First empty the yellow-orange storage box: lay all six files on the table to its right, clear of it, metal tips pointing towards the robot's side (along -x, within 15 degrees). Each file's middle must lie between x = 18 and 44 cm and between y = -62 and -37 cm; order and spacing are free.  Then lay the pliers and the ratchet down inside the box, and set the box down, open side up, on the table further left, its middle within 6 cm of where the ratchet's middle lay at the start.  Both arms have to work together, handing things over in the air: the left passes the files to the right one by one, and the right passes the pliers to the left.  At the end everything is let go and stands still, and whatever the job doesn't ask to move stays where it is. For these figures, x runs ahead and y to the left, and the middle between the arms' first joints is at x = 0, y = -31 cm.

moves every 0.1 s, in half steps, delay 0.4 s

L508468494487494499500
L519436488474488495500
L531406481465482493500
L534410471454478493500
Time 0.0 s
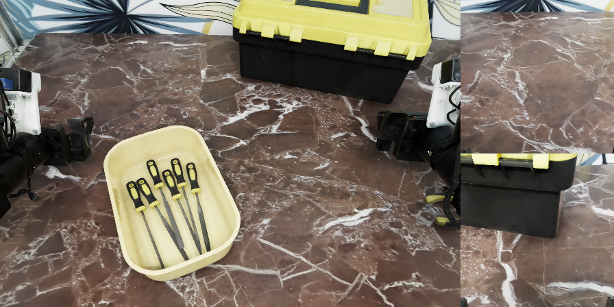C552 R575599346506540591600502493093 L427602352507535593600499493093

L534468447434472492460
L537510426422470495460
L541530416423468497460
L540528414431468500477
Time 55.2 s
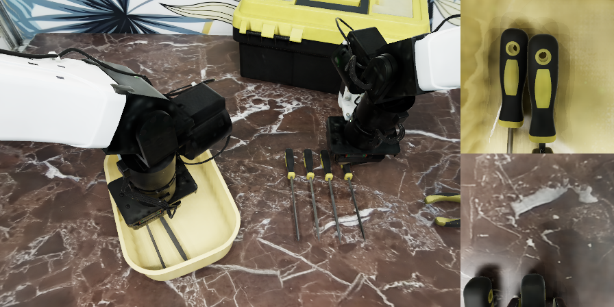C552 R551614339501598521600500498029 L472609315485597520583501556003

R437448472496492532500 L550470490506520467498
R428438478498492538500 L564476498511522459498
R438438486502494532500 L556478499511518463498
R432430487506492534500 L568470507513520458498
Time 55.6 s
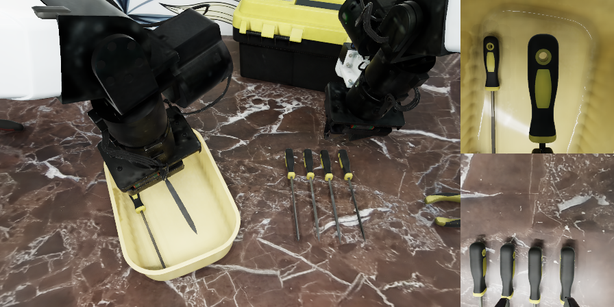C552 R543600337487597522599513502038 L477593315498596527586487550003

R425426486505492539500 L580466510517522452498
R438436486505492533500 L568468509515518457498
R430430488506492536500 L575464508518520454498
R424426488505492539500 L583460511520524449498
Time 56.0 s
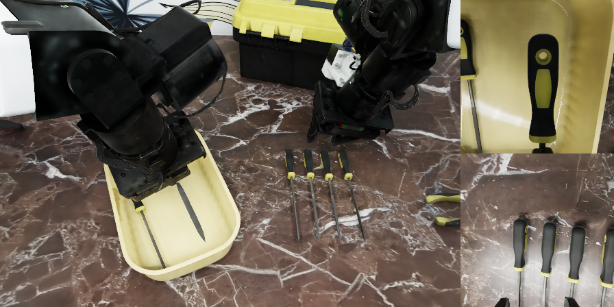C552 R535597334473595518596526504038 L482593314512595529588476542003

R434432492507494534500 L571460510517520456498
R428430493507492538500 L578456511519522451498
R422428495509492542500 L586448514521524446498
R434436497508494536500 L573452509518520454498
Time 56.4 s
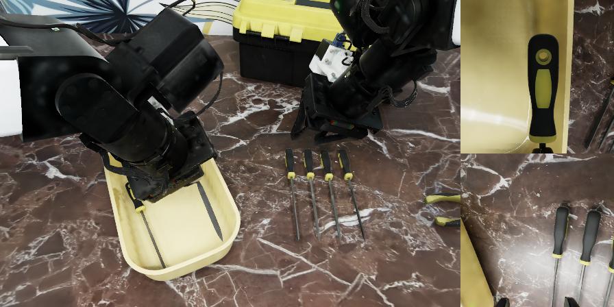C552 R527593331460590514592540506038 L489594315529590532586461534003

R433452500508494536500 L569448510519518456498
R438468502507496532500 L564442513517516458498
R441478503507496532500 L558448509516516461498
R449480502504496526500 L551450507514516466498
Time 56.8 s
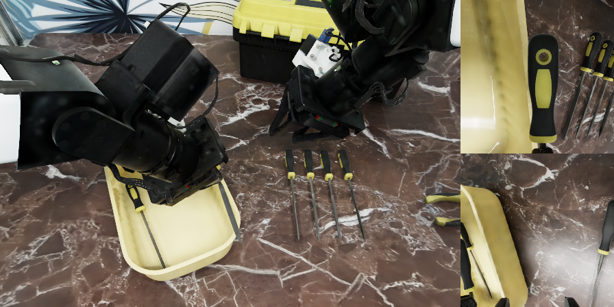C552 R518588329446584513584553508038 L496595315544583533581447525003

R456484507505498524500 L540452507513512473498
R463490509504498520500 L531454507512510478498
R466498507502498516500 L524458505509506481498
R470502506502498514500 L521462504508506484498
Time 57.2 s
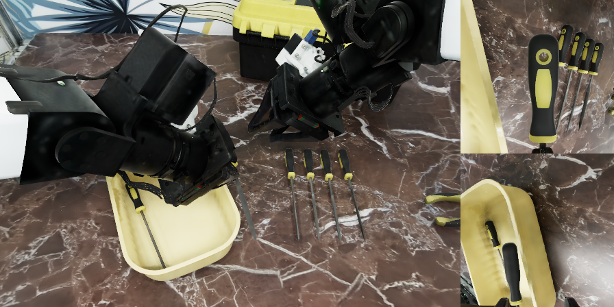C552 R511588328437577512578562509038 L502594316555576534576437519003

R470502506503496514500 L520462502507506484498
R472500505503496514500 L520462502507506484498
R472500505503496512500 L517466504507504486498
R476496504502498510500 L512470504506504489498
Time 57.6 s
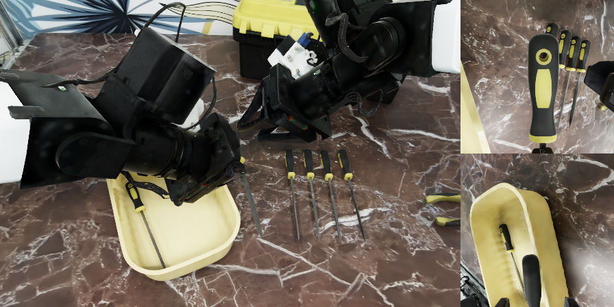C552 R508588329433573513574567509038 L503593316558574534574435516003

R481492501503498507500 L508480503504502494498
R486490502503498507500 L503492501
R487492501503496507500
R487492501502496506500
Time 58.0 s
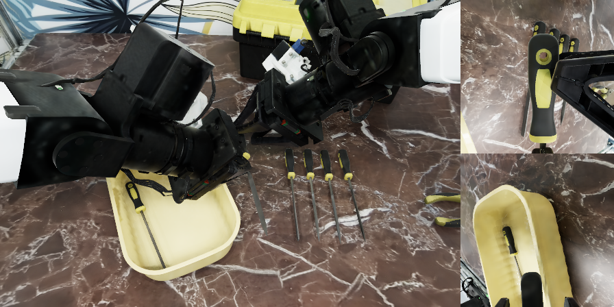C552 R506590330430570513572569509038 L505590316562570535571430513003

R489492500502496506500
R492492501
R492494501
R494496502
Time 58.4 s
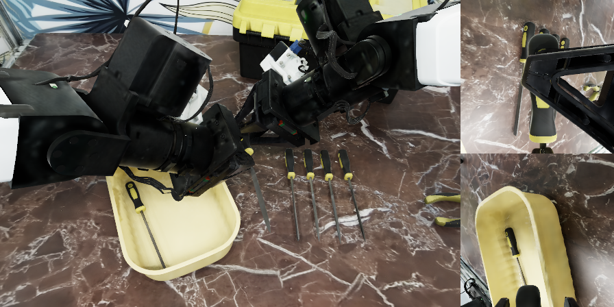C552 R505590330429569513571570509038 L506589316564569535570429512003

R496498502
R499496503
R499496503
R499496503
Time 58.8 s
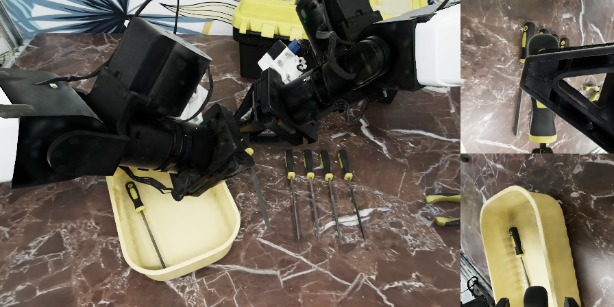C552 R504589330428568512569571510038 L506589316564569535570429512003

R501496502
R501496502
R501496502
R501496502
R499496503
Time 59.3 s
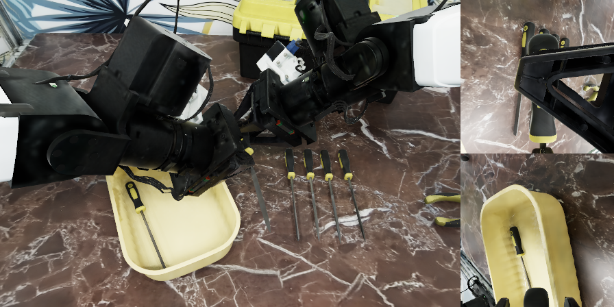C552 R504590330428568512569572510038 L506588316563569535570429512003

R501496502502500499462
R501496502502500499462
R501498502502500499485
R500496500500500500487
R498496501500500500487
R500496500500500500487
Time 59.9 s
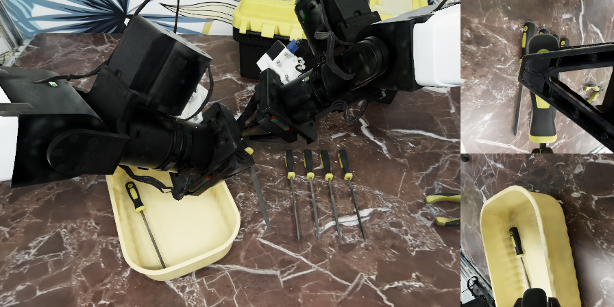C552 R504589330428568512569571510014 L506588317563569535570430512003

L500502500500500500522
L500502500500500500523
L500502500500500500516
hold
R500502496
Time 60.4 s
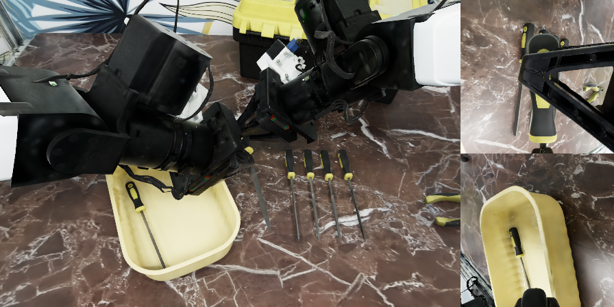C552 R504589330428568513569571510014 L506588317563569535570430512008

R500502496
R528516504499502492490 L475488493498498505511
R555528512500504485490 L452476483496496510511
R564534515501504480490 L445470477496496512506
R581536519503508471490 L439480484493492520500
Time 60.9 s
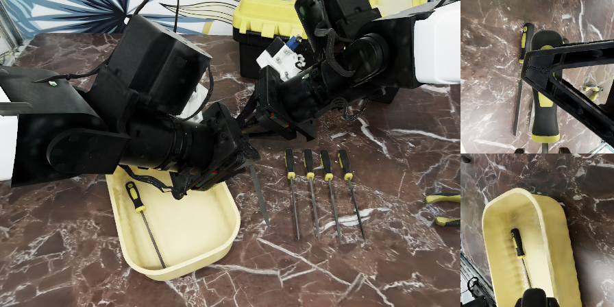C552 R504589330428568513569571511014 L506588317563569535570430512025

R590538515502508462490 L437504494490488532500
R580532510503506464490 L443522498488488533500
R586528514504506462490 L436530496487486538500
R592526514505506459490 L431538496485486543500
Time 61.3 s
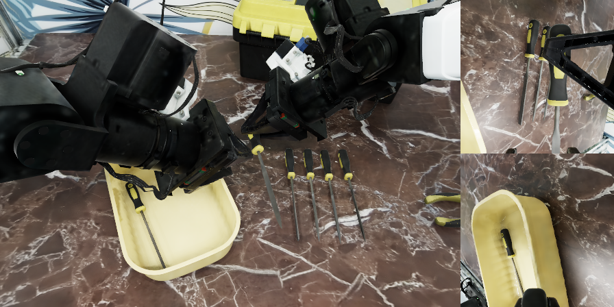C552 R510591332432572514573567509014 L501583314561571535572432513035

R583522513504506464490 L438534497486486538500
R591524512505508459490 L435536499486486540482
R596526512504508457490 L427538496485484543482
R587520512504506462490 L434534497486486540491
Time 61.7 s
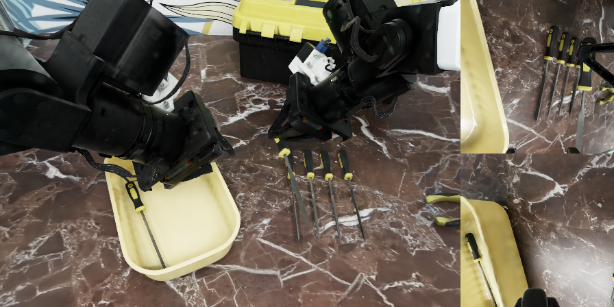C552 R521595334445582516583555507014 L494584313549580534580443520035

R592520514505508459490 L431532496484484541500
R599522514503508455490 L427532496485484543500
R589520511503506460490 L433530495486484538500
R593520511502508458490 L430530492484484541500
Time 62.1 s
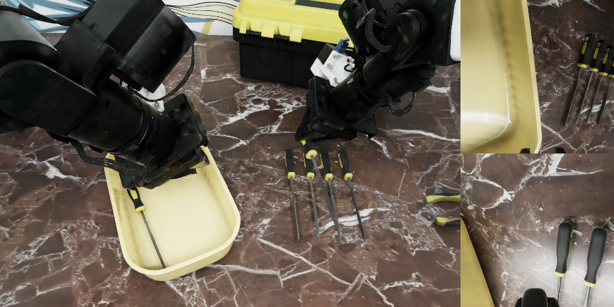C552 R532598335460590519591540504014 L487586314534588532586457527018

R591522512502506458490 L430528492486484540500
R589524511501506461490 L430526494486484540500
R584524509500506463490 L430524492486482540500
R573524504497506467490 L432522493487482538500
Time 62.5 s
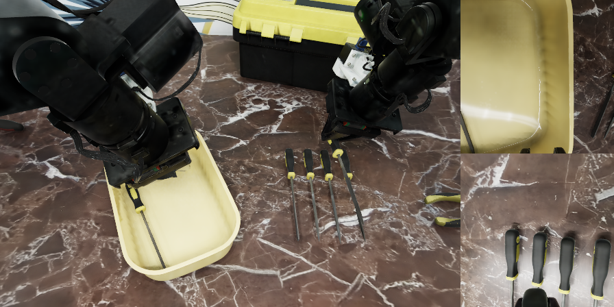C552 R543600337475594522597526502014 L481589314519594529590472532018

R564524502497506471490 L436520492488484535500
R555522501496504474490 L440518490490484532500
R547518498495504478490 L451514490492486527500
R535516496496504484490 L453512491491488525500
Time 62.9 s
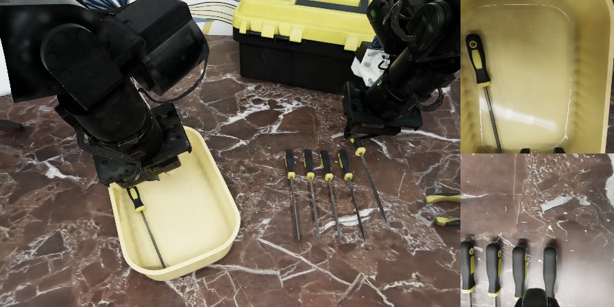C552 R552601339489596525599512500014 L475591314505597526592486537018

R528514495497502486490 L455512490493488525500
R524512496495502489490 L454512493491488525500
R524512495495502489490 L453512491491488525500
R522512495496502491490 L456510492491488525500
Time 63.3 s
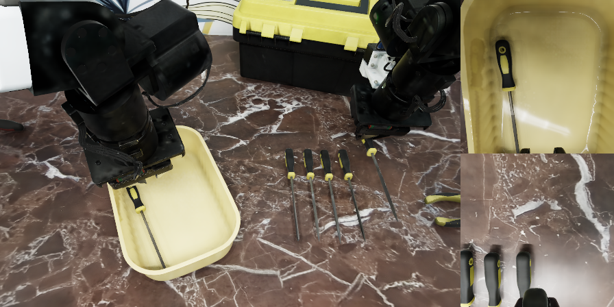C552 R556602340495597525600505499014 L471592314495597523591495540018

R519512494497502493490 L459508491493488520500
R513508495498502494490 L466506490494490518500
R507508495 L468506490495492515500
R504508494 L470506491495492515500
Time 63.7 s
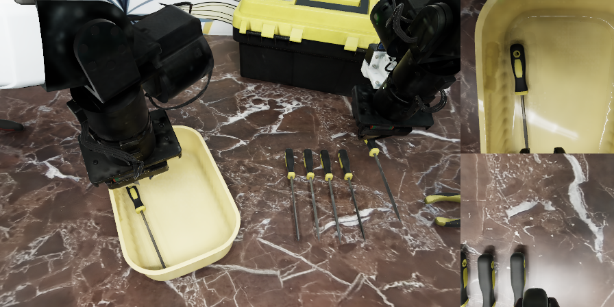C552 R557603340498597524600503498014 L469593314489597521591501542018

R501508493 L470506491495492513500
R500506494 L475506491495494513500
R500502496 L482504494497496508500
L491502495
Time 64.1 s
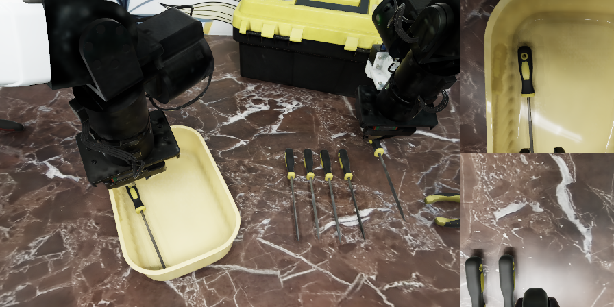C552 R559603340500597524600500498014 L467594314486597520590504543018

L497500497
hold
hold
hold
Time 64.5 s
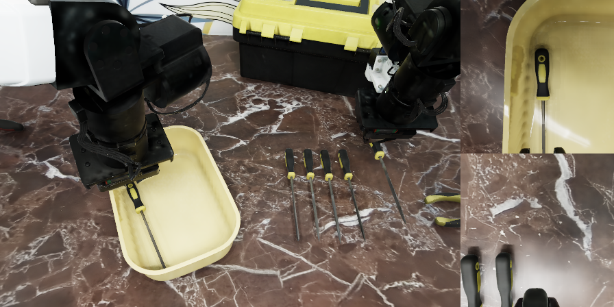C552 R559604339501597523600500498014 L464594313481596518588509546018

R498514501 L504530494500500500500
R498528501 L506560489498498501500
R499534503 L507572486
R497540508 L512582493
R496544512 L519586499503500497500
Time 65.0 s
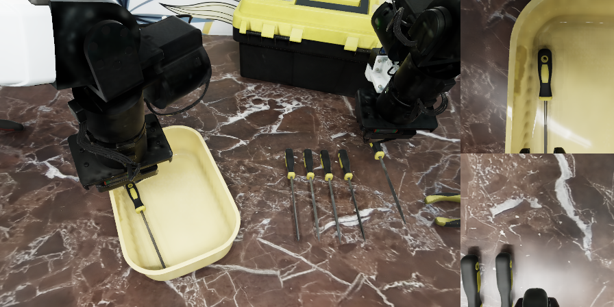C552 R559604339501597523600500498014 L464594313480596518588509546018

R495534515 L519566503505500496500
R496532517 L518556506505500496500
R495530519507500501490 L516544508506500493500
R496526517505500502490 L513538505505502496500
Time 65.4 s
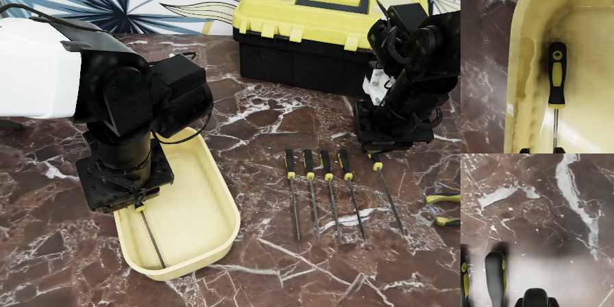C552 R559611337501598521600499498014 L463606311477596515587513547018

R497522514 L510532503
R497512514 L510520503
R496506512505500502490 L509514501
R496504510 L506512498
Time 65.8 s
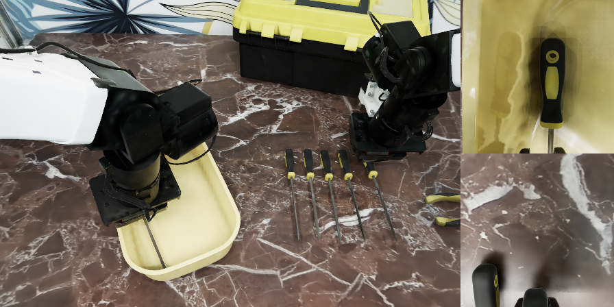C552 R559616338501598521600499498014 L464614311478596515587512548018

R495502509 L503512497
R495502509 L502512495
R496502506 L502510495
R496502506 L502508495
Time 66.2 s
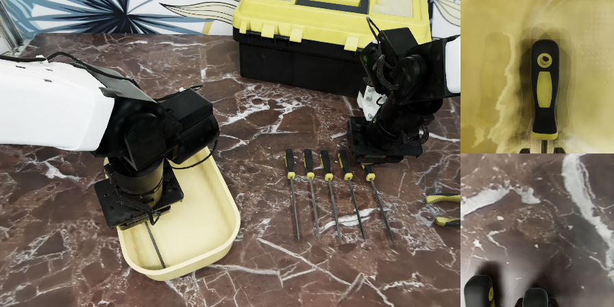C552 R560617338501598522600499497014 L465615312479596517587511548018

R495502504 L503504497
R496502502501500502514 L502502499500500500482
R498502501501500502509 L500502500500500500482
R497500499501500502507
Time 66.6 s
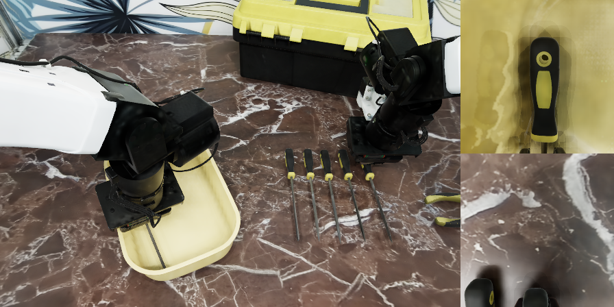C552 R559618339501597523600500497014 L465616311479596516587511548018

hold
hold
hold
hold
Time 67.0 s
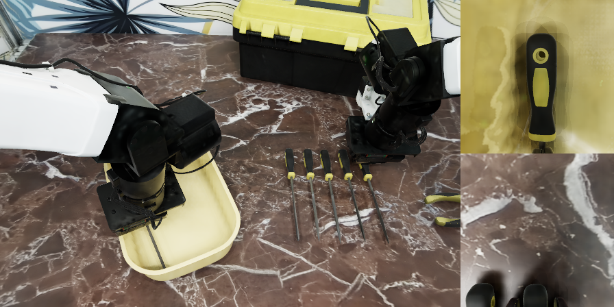C552 R559618339501597523600500497023 L465617311479596517587511547003

R498466501 L499456498
R498432501 L499412498
R484402498500498506515 L509372501502500495498
R467380498503496514515 L519344505507502486498
R447390487503494523509 L532368498507508475498
R429414475496492528500 L542404491507512469498
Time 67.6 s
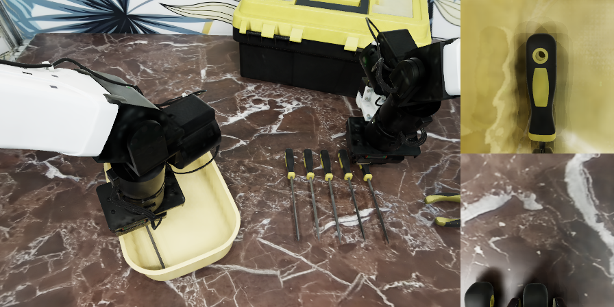C552 R559617338501598521600499498023 L465615311477596515587513547003

R438444471495494524500 L535444486503512475498
R433450474494494526500 L549462493505516470498
R427446476498494531500 L564466502510518461498
R438444486501496528500 L559468506511516463498
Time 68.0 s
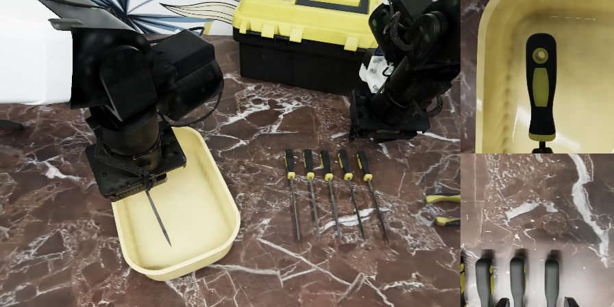C552 R554602339492597524600508500038 L470595314487597523588501547003

R432438487504496531500 L565470506513518458498
R426434487503496533500 L575472508514520455498
R435442488503496529500 L565472506512518461498
R428438488504494531500 L573466509515518457498
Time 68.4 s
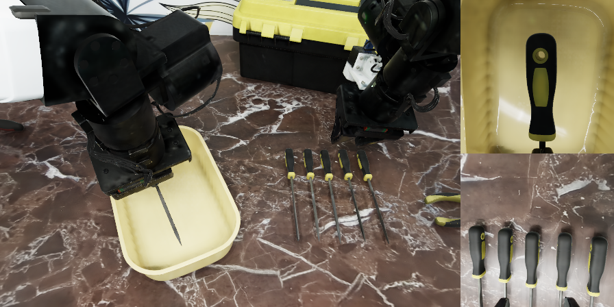C552 R544599335480596519598520504038 L475593313500597525590489542003

R423434486503494533500 L581462514519520451498
R436438492503494529500 L571464510517518456498
R427432491505494533500 L576460512518520454498
R423430491506494536500 L584456515521520450498
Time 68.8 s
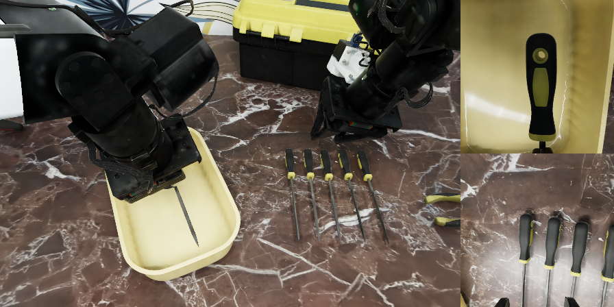C552 R536595333468593517595532505038 L481594313514595527590476537003

R432436491507494532500 L574456513519520456498
R424436494506494536500 L581452514521520452498
R423442497506496536500 L587446516524522447498
R433448500507496532500 L575446514522520454498
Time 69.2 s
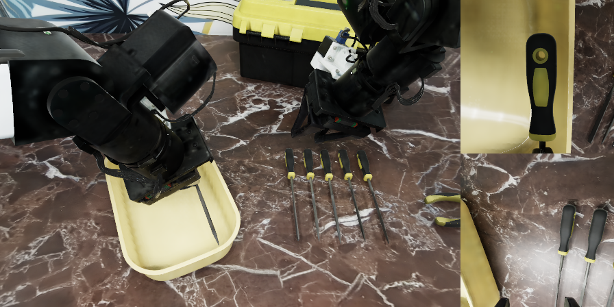C552 R526591330456589514590543507038 L489595314530590530586461531003

R435464501506496530500 L570442512521518457498
R445478503505498528500 L566438514521516461498
R448490504502498527500 L558442511520516464498
R452494505503498523500 L551448509517514467498
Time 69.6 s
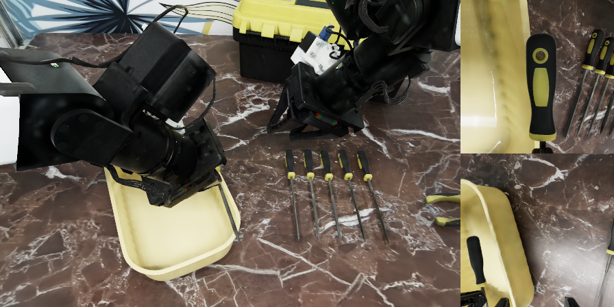C552 R517587329444582513583555510038 L496596314545583532581447525003

R458494509502498521500 L542452507515512474498
R464500508502498516500 L533454506513512479498
R470504506502498514500 L528456504512510482498
R472504505501498513500 L523460503511510485498
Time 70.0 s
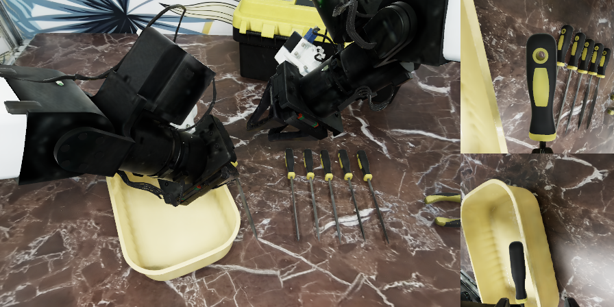C552 R511586329436575513576564510038 L501594316555576534575437520003

R472504505501498513500 L523462503509510485498
R472504505501498513500 L520462502509508485498
R476502504500498511500 L519466503508508488498
R480498504501498508500 L512470504507506491498
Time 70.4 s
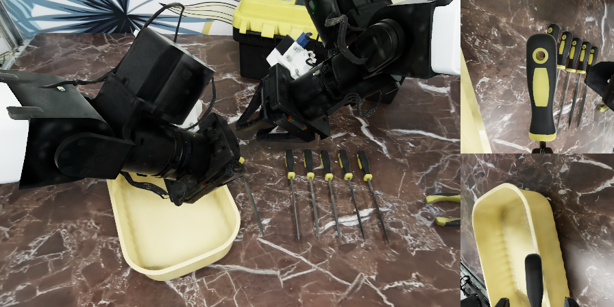C552 R507588329432572513573568510038 L503593316558574535573434518003

R484494502502498506500 L508476503506504493498
R487494501 L503482503
R489494500 L502490504
R489496500 L502496504
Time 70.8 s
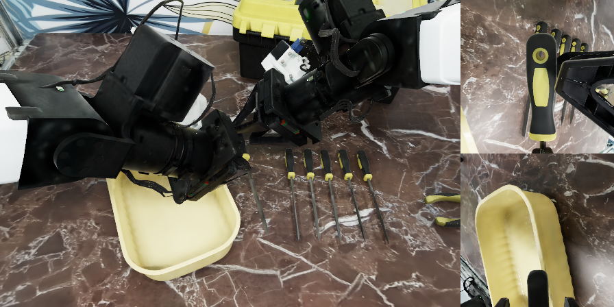C552 R505590330429570513571570509038 L505591316562571534571431514003

R491496499
R494498500
hold
hold
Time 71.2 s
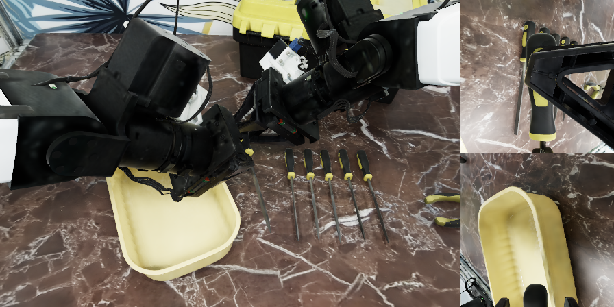C552 R505589330429569513570571510038 L506589316564569535570429512003

hold
hold
hold
hold
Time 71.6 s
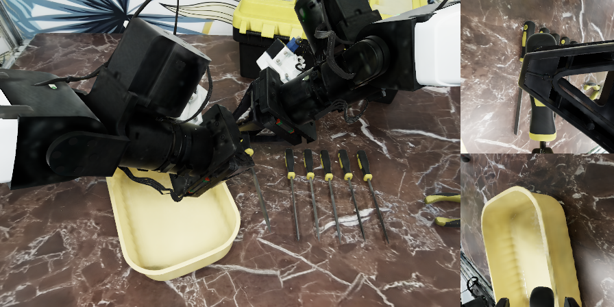C552 R504589330428568513569571511038 L506589316564569535570429512003

hold
hold
R500498500500500500462
R500498500500500500462
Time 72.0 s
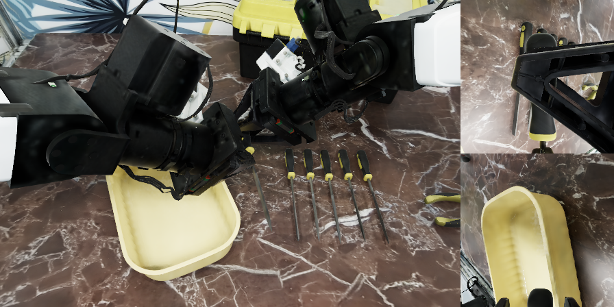C552 R504589330428568513569571511038 L506588316564568535570429512003

R500498500501500502485
R497496499499500503486 L499504498
R497496499499500503486
R497496499501500502486
R497496499 L499504498498498501523
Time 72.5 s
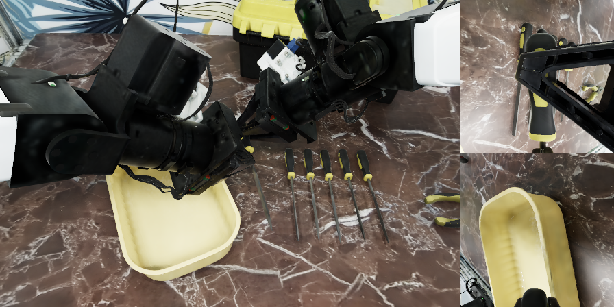C552 R504589330428569513570571510015 L506588317564568535570429512003

R497496499 L499504498498498501523
L498504501498498501516
hold
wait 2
R531514507501502491490 L472488496500504504511
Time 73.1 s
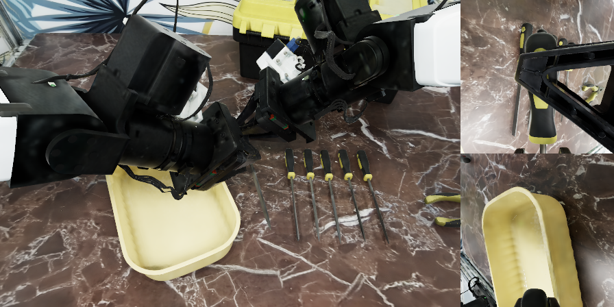C552 R503589330427568513569572510015 L506588317564568535570429512025

R557526513500504485490 L447474492502510506511
R571532516501504480490 L433462489503514507506
R590536515501506471490 L426464498506524510500
R597534510502506462490 L424486503507534517500
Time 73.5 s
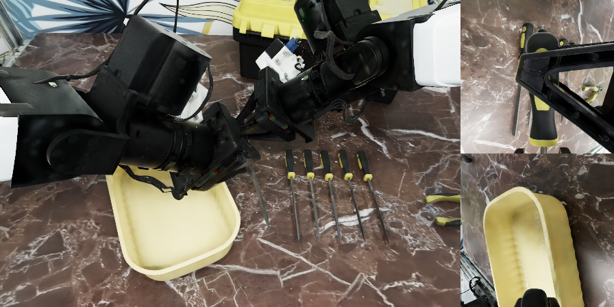C552 R503589330427568513569572510015 L506588316563569535570430513030

R593530505502504462490 L431504507506538519500
R597526505503504460490 L432510504507544521500
R601518508505504459490 L434508503507548521500
R597512510506504461490 L439508504506546519500
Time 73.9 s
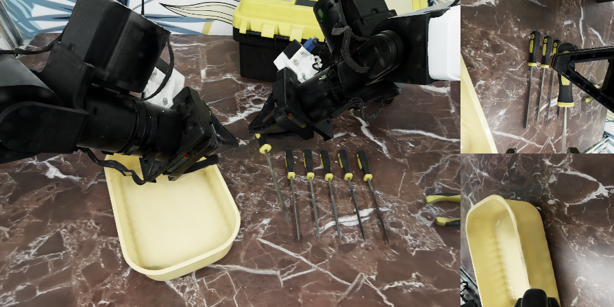C552 R514593333434574515575566508015 L495583319562571533573432508035

R600508513505504459490 L436512502506548519500
R603504514507504458490 L435514499504550520500
R597500514507504460490 L437512500503548518500
R600504513507504458490 L435510501504548520500
